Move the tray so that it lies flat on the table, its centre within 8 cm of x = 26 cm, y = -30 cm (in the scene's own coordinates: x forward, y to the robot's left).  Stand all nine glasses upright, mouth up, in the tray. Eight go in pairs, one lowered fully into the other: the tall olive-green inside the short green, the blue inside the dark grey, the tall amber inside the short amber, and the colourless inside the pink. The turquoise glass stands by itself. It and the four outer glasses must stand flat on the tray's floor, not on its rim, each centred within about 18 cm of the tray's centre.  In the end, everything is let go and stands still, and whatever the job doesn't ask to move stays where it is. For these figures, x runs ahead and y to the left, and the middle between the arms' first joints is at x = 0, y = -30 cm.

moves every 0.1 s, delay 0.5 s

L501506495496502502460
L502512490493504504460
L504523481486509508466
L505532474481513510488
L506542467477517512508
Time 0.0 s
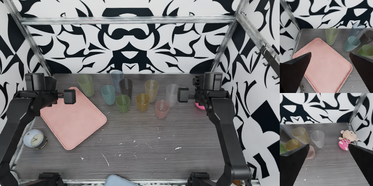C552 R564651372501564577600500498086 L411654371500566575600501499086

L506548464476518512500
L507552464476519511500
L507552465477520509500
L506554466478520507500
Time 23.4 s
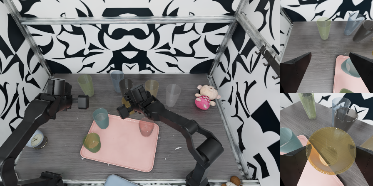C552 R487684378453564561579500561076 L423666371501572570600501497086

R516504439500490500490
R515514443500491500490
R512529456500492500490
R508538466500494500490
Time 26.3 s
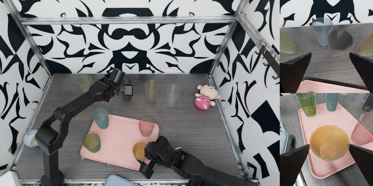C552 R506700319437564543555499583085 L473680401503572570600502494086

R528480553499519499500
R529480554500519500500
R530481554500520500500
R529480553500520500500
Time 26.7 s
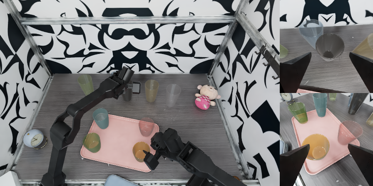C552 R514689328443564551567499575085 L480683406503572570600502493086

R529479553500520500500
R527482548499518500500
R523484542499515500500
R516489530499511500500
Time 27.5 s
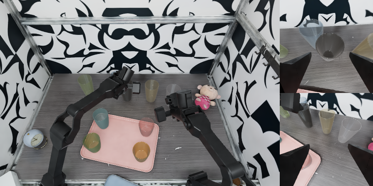C552 R536674370477566572595499532085 L480683406503572570600502493086

hold
hold
hold
hold
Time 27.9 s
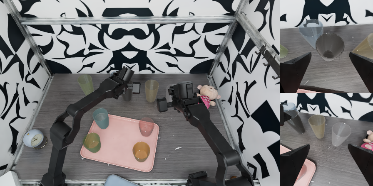C552 R540671377484566574597499522085 L480683406503572570600502493086

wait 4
R503503506 L501505502
R506506511500502500500 L502511505
R512511523501504500500 L501520510
R516515532502506500500 L501524513
R519518536502506500500 L501519517
R517517536502506500500 L501513519
R513512527501505500500 L501505518
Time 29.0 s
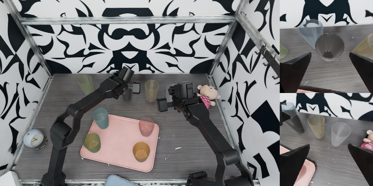C552 R541672378484566573598500521085 L480684407504571570600501493086

R510508519501504500500 L500502516
R504503509 L500500509500500500481
R502500504 L500500503500500500481
L501500499500500500488
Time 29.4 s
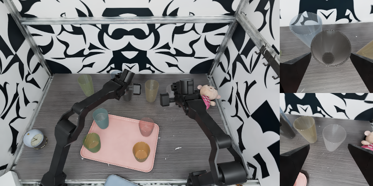C552 R547679390490565576599499514085 L481692412504572570600501493086

L500501499500500501490
L500494494500501500480
L499488488500502500480
L499476477500503500480
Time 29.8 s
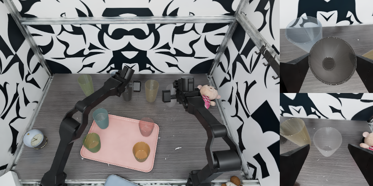C552 R551682396493564577600499510085 L481693417504572570600501494078

L498466468500505500490
L498470457500509501490
L498477450500512501490
L498492443500516501490
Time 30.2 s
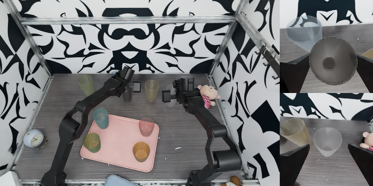C552 R551682396493564577600499510085 L481692416504572569600502493077

L499500439501519500490
L499509437500521500490
L498512437500521501490
L499513436500521501490
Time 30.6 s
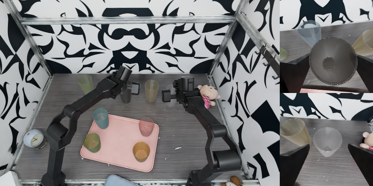C552 R551682396493564577600499510085 L480680402510572569599502483077

L498513436500521500490
L498511442500520500490
L498510447500518500490
L499507462500513500490
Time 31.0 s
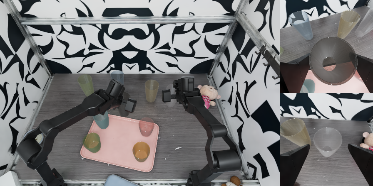C552 R551682396493564577600499510085 L480680377528572563591501458077

L500505474500509500490
L500502488501504500490
L500501496
hold
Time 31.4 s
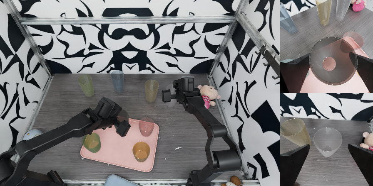C552 R551682396493564577600499510085 L479684353545572553576501434077

hold
hold
hold
hold
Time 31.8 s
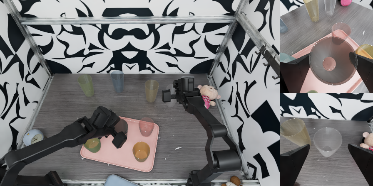C552 R551682396493564577600499510085 L479685344550572548568501427077

hold
R499507501 L500508500
R500514502 L500515500
R499521508 L500518500
R499523514 L500515500
R498519518 L500509500499500500514
R498512520 L500503500500500500510
R498504519 L500499500500500500510
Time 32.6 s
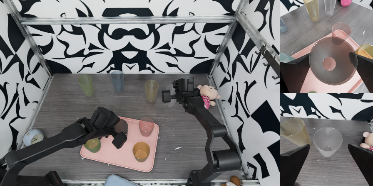C552 R551684397493564577600499510085 L479687344551572548568501427077

R498502516
R499501509500500500481 L494498493
R500500503500500500481 L486498487
R500500500500500500486 L484487486
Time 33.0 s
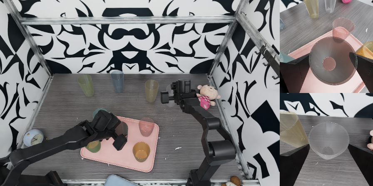C552 R550692402493564576600499510085 L479692344550572548568501427082

R500499500500500500488 L485477487
R497493495500499500478 L482474505501496500500
R493486491500498500478 L479479520501493500500
R485475482500496500478 L470488539501489500500
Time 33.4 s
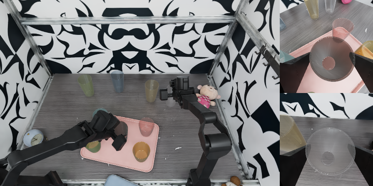C552 R549693407493564576600499510079 L477691342551571548568501427086

R480466475500494500490 L464494550501486499500
R475461467500492500490 L459500557501484499500
R472463464500491501490 L459500557502484499500
R468466459501488500490 L459501558502484499500
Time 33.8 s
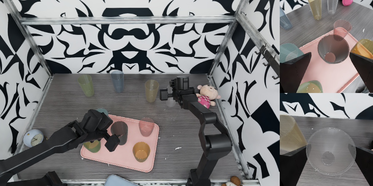C552 R549692406492564576599499511078 L470683341549571550571502430086

R465469455500487500490 L458501558502484499500
R463471452500485500490 L458500558502484499500
R462472451500485500490 L459500557502483499500
R462475451501485500490 L459500557502483499500
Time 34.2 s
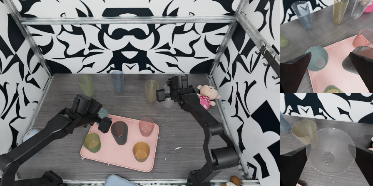C552 R541679395486565575598499519078 L456681361539570560583501445086

R463477451500485500490 L458500557502483499500
R470489460500488500490 L462499553502485499500
R475500468500490500490 L466499548502486500500
R486511482500494500490 L475500535501490500500
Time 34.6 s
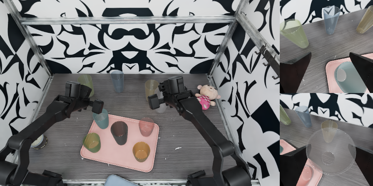C552 R526666378472565571593500537078 L439681384525568569594502465086

R493517491500497500490 L483500524501493500500
R498511498 L493500511
R499503499 L498501503
R500498500
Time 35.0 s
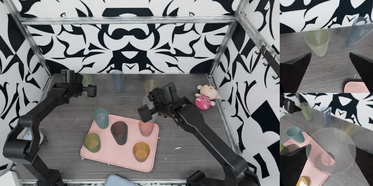C552 R512660360459565564584499554078 L424682406510566575599501486086

R500498500
hold
hold
hold
